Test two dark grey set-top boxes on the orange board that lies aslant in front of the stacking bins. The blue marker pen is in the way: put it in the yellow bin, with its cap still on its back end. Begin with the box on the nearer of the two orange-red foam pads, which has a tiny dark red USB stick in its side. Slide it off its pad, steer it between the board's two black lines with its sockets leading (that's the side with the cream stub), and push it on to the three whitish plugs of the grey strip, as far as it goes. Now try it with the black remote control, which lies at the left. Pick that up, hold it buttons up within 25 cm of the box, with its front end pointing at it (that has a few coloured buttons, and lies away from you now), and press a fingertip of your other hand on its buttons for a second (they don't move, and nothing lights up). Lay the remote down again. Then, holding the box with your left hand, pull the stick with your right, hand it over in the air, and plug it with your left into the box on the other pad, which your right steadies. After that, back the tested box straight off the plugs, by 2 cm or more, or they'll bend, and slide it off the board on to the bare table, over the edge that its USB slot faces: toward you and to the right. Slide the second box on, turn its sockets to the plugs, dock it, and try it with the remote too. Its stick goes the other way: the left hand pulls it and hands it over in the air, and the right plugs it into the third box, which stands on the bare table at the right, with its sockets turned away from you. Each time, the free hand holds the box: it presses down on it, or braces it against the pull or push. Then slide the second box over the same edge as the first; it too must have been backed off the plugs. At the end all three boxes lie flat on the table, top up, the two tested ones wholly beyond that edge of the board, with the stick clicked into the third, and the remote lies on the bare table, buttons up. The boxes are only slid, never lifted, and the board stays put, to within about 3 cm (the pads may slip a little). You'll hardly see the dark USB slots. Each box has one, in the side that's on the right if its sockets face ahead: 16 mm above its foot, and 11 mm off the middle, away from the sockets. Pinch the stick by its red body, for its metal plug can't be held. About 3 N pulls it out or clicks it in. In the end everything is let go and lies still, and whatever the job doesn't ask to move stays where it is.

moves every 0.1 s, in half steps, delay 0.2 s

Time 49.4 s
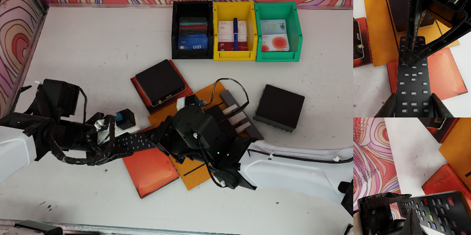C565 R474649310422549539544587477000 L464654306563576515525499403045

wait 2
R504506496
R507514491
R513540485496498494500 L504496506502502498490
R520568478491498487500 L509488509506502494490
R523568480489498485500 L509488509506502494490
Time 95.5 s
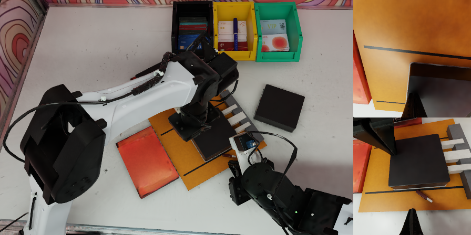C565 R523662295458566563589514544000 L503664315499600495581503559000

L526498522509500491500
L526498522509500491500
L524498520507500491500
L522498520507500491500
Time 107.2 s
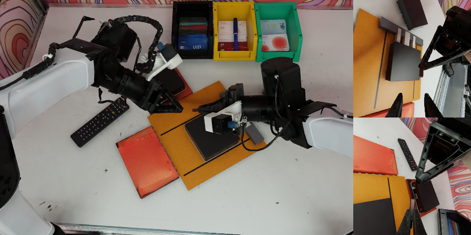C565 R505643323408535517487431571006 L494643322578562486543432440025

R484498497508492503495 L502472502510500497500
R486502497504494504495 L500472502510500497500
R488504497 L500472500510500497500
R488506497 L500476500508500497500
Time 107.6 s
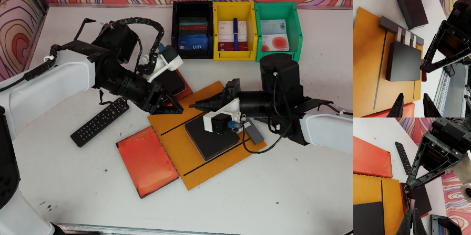C565 R504641324407532516486427567006 L494642322577562487543433440025

R490504499 L500486500
R494500500
L500504500
L502504500
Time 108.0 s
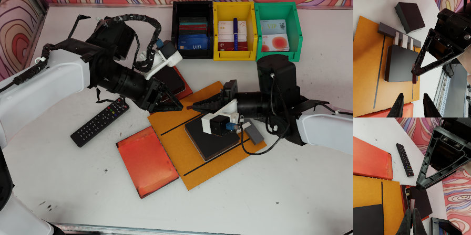C565 R502642323406531514486427566006 L494639322578561489542435437025

L500504500
hold
hold
hold
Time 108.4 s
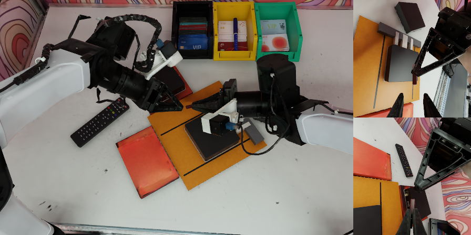C565 R502642324406531514486426566006 L494639322578561489542435437025

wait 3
L506508500
L514510501
L522514500500500500495
L526520500498500500495
L524522502498500500495
L520522504
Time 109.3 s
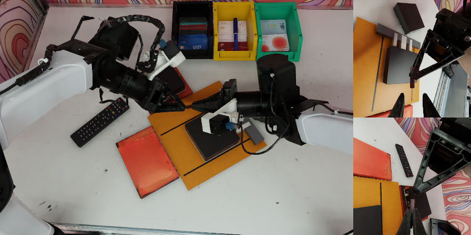C565 R502641324406531514486426566006 L497639322578561489542435436020

L512516505
L506512506
L502510504
L502512504
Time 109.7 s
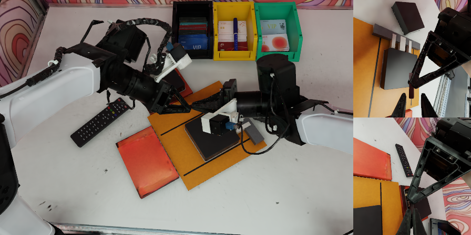C565 R502641324406531514486426566006 L499641322578561489541435437018

L500512504
L500512502
L500510500
L500506500
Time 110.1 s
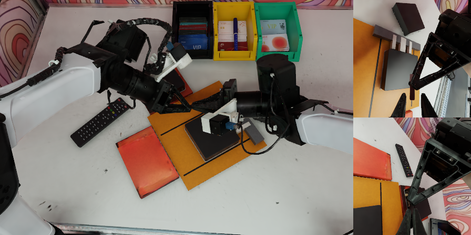C565 R502641324406531514486426566006 L499641322578561489542435437018

hold
hold
hold
hold
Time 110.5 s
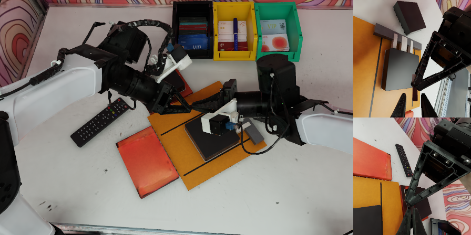C565 R502642324406531514486426566006 L499642322578561489542435437018

L502498500
hold
L504498500500500500492
L504498500500500500492
L504498500500500500485
L502498502500500500489
L502498502500500500495
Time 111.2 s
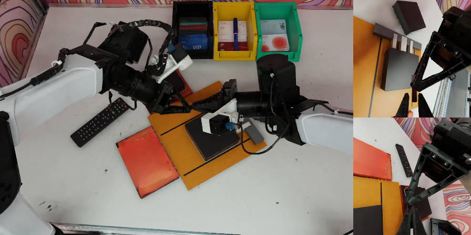C565 R502642324406531514486427566005 L500642322578561488542434437006

L502498502502500500495
L502498502500500500495
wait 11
R498500498502500500516
R498500498502500500516
R500500498502500500512
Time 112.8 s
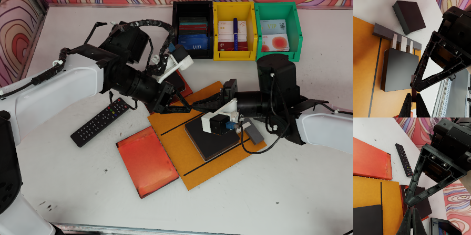C565 R502642324406531514486427567008 L500642322578561488542434437005

hold
L496502500
L496502500
R516496499
R532492498
R540488493
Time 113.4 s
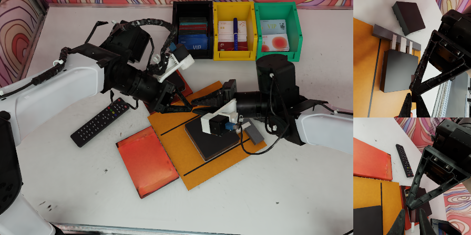C565 R502642324406531514486426566020 L501642322578561488542434437005

R543486489
R537486483 L488504503506500502495
R531492480494496500500 L477506508510498501495
R519500489482506499500 L453512520522498502495
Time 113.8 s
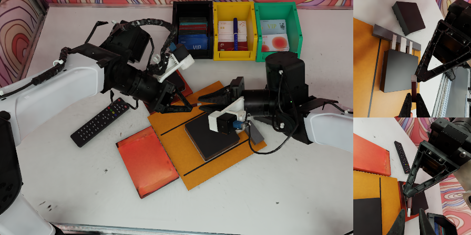C565 R507639325406531517487424564020 L501642322578561488542434437005

R510502501472514498500 L432516529534498503495
R492510529450536496500 L415512543548498504495
R480516556433556493500 L410502551560500503495
R461516573425564492493 L404498559568500503495
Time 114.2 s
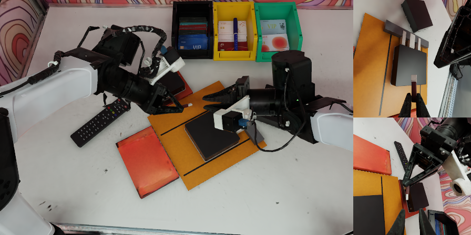C565 R509640325407533518490431571020 L492647325577564495545440434005

R454526580419568492493 L401502564572500503495
R456540576413570491494 L399504564573500505495
R461548569411572487500 L399504564573500507495
R467548565411572487500 L408500561569500507495
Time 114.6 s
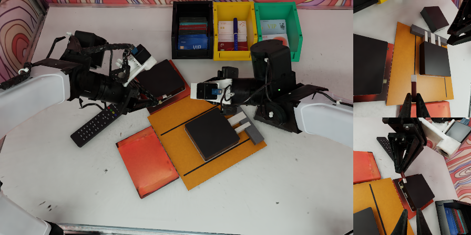C565 R500640336415543530510457590013 L475651333576564514549459423005

R474546560411574485500 L416498558565500507495
R480546554410574483500 L438504549559502506495
R484546549408572483500 L453512542552504504495
R484544549414570482495 L474528528542504503495
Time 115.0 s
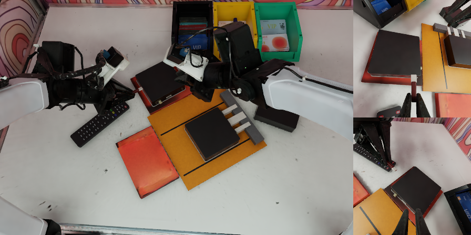C565 R491643347428560535537491592012 L461654341573560533553482417006

R484544547418568482495 L486540521532504502495
R485548543429560485493 L497544512524504500495
R485552537439552489500 L499540510518504499495
R501568512453538490500 L501528510518504499495
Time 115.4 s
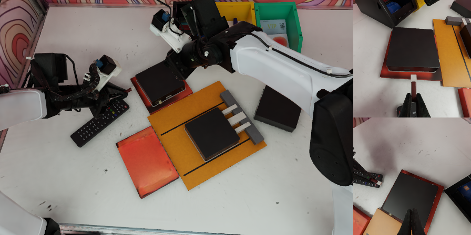C565 R483645359440573532563519575000 L457662343571558540553493415006

R510580497465526489500 L501518508516502497495
R517572483477516490500 L500504506514502497495
R511558489485510493500 L500496506512502497495
R507540491492506495500 L500494504510502497495
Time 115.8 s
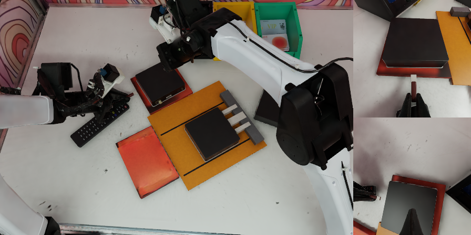C565 R482653362447580527574528561000 L457667344571556542552497415006

R502526498 L502494502508502497495
R502520498 L502496498506502498495
R502520498
R502520498 L502498496
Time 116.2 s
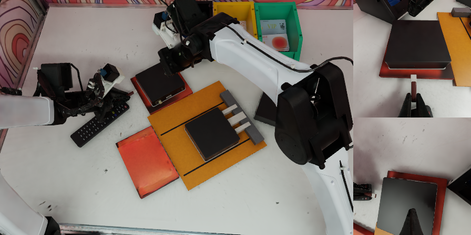C565 R483656361448581526575529559000 L457666345571555543552499415006

R502520498
R502518498
R502516498
R502510498
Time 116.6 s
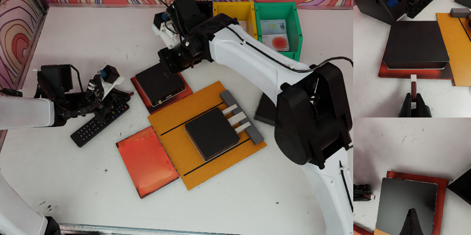C565 R483657361449582526576529559000 L458666345572554543552500414006

hold
hold
R500496502
hold
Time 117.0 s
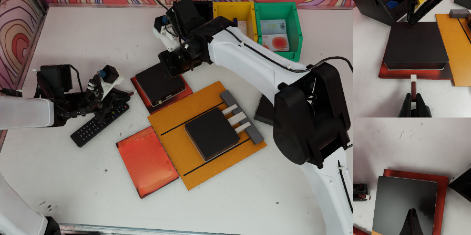C565 R483659361450583525576529558000 L458666345572554544551500414006

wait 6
R496504502 L500508506500498498495
R492512505 L503514512500496496495
R490518505 L505516514500494496495
R488522507 L507514514500494496495
R488512505 L507504512
R488502505 L505500512
R490500505 L505500508
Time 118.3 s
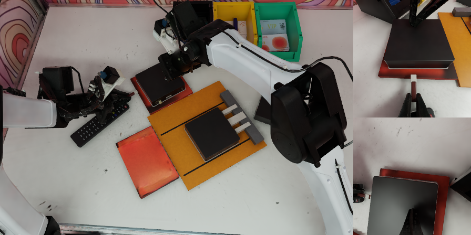C565 R483662361450583525576529558000 L458668346572552545553500415006

R492500505 L504502506
R492500503 L504504504
R492500503 L502504504
R494500502 L502504504
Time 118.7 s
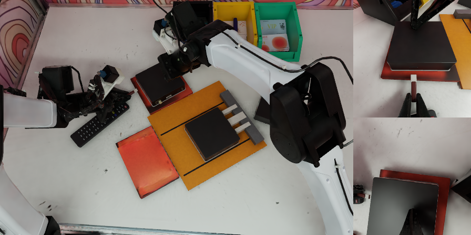C565 R482662361450583525576529558000 L458668347572552546553500415006

R496500502 L502504502
L502502502
L500502504
L498502504
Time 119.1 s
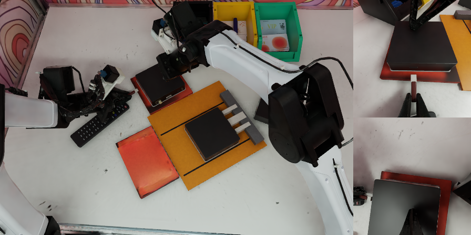C565 R482662362449582526576529558000 L458668347572552546554499416006

L496502502
hold
hold
hold
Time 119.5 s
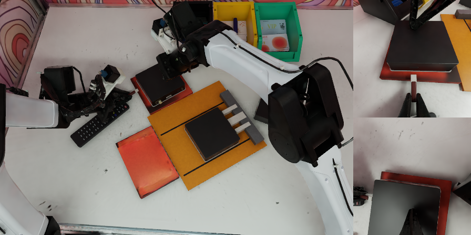C565 R482662362449582526576529558000 L458668347572552546554499416006

R517538483489500491500 L500498502
R532578468478502480500 L504498502
R532576468478502480500 L504496502
R532574468481502481500 L506496504
R526560472483500485500 L508496503
R520548476487500489500 L510496505
R517538483489500491500 L511494509
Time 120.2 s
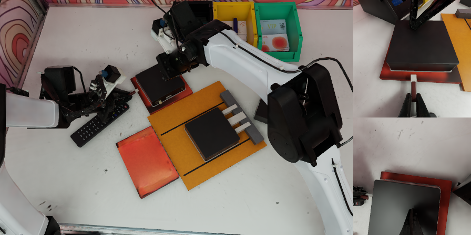C565 R481662362449583525576529558000 L458669347572553546554499416006

R511526487494500494500 L511496509
R509522489494500494500 L509496511
R509520491496500496500 L509494513
R509520491496500496500 L507492514
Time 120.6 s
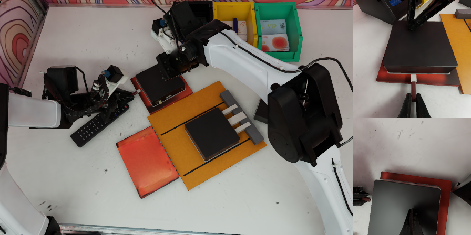C565 R481662362449583525576529558000 L460669347572553545554499416006

R509520491496500496500 L505494512
R509520491496500494500 L505496510
R509520491496500494500 L505496508
R509520491496500494500 L504498506
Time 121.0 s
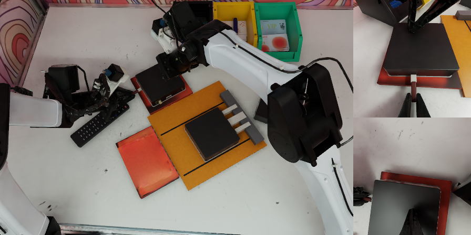C565 R481662362449582525576529558000 L460668348572552546554499416006

R509520491496500496500 L502498506
R509520491496500496500 L502498506
R509518491496500496500 L500496504
R509518491494500494500 L500496502
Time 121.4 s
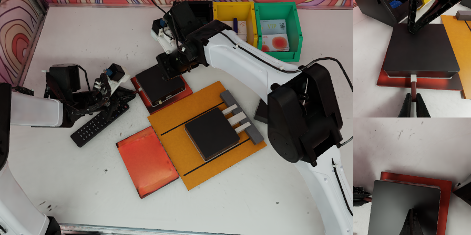C565 R481662362449582526576529558000 L461669348572552546554499416006

R509518491494500494500
R509518491494500494500
R509518491494500494500
R509518491494500494500
R509518491494500494500
R509518491494500494500
R509518491494500494500
R509518491494500494500
R509518491494500494500
R557614437466502469500 L502498504
R606710386437506441500 L504498504
R602706384437504443500 L515492511504502500495
R594696385438502445500 L525486516508504497495
R588690385440502446500 L529478518512506495495
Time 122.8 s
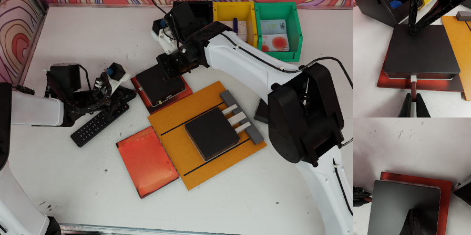C565 R481662362449582526576529558000 L461669348572553546554499416006

R585690381438500449500 L534470520516510495495
R583692377438500449500 L538464519519512493495
R579688376438498449500 L542458521523514492495
R579686378438498451500 L542458521523514492495
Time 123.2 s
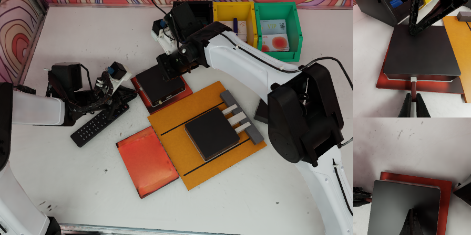C565 R481662362449582526576529558000 L462669348571553545555498416006

R579686378438500451500 L540458521523514492495
R579686378438500451500 L540458521523514492495
R579686378438498451500 L540458521524514494495
R549608428464500471500 L529470518518510495495
R516530479489500491500 L519482515512506497495
R513524485491500493500 L517490513510504499495
R511522487491500493500 L513496513506502502495
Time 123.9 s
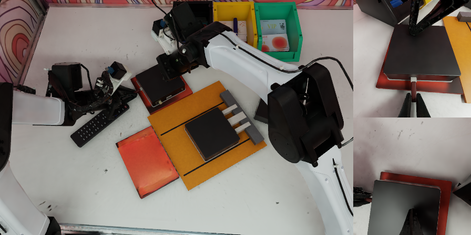C565 R481662362449582526576529559000 L462669349571553545555497417006

R511522485489500493500 L513496513506502502495
R509518487492500495500 L513496513506502502495
R509518487492500495500 L513498513506502502495
R509518489491500493500 L513498513506502502495
R509520489491500493500 L513498513506502502495
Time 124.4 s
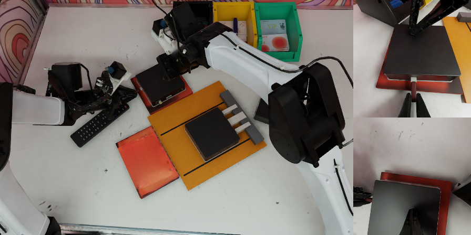C565 R481662362449582527576529559000 L462669349572553545555497417006

R509518489491500493500 L513498511506502502495
R509520489491500493500 L513498511506502502495
R509520489491500493500 L513498511506502502495
R509520489492500495500 L513498511506502502495
R509520489494500494500 L513498511506502502495
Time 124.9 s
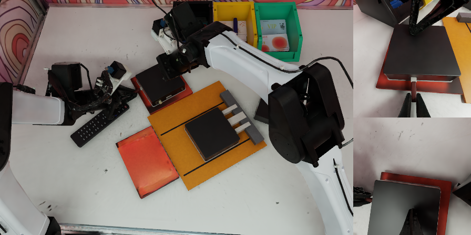C565 R481662362449582526576529558000 L462668349572553545555497416006

R509520489494500494500 L513498511506502502495
R509518489494500496500 L513498511506502502495
R507516491496500496500 L513498511506502502495
R507516491496500496500 L513498511506502502495
R507516491496500496500 L513498511506502502495
R507516491 L513498511506502502495
R505516492 L513498511506502502495
R505516492 L513498511506502502495
R505516492 L513498511506502502495
R505516492 L513498511506502502495
R505516492 L513498513506502502495
R505516492 L513498511506502502495
R548600446470502472500 L511498509506502502495
R591686399444504448500 L507498508506502502495
R601708376436502443500 L521484512514506499495
R607724354427500437500 L533468518520512496495
R599718350427500439500 L544456521525516492495
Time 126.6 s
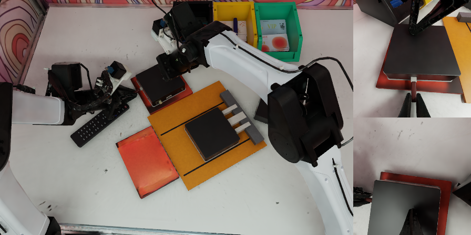C565 R482662362449582526576529558000 L462669349571554545555497417006

R593710347427498441500 L554442524531520490495
R591700347428496443500 L556438526533520489495
R589700345428496445500 L560434526535522487495
R589698345428496445500 L558434526535522487495
R589698347428496445500 L558434526535522487495
R589698347428496445500 L558434526535522487495
R589698347428496445500 L558434526535522487495
R552604414462498469500 L540456521525514492495
R515510483494500494500 L521480514516508497495
R511516485494500494500 L517488513512504499495
R507514489494500496500 L511496511506502500495
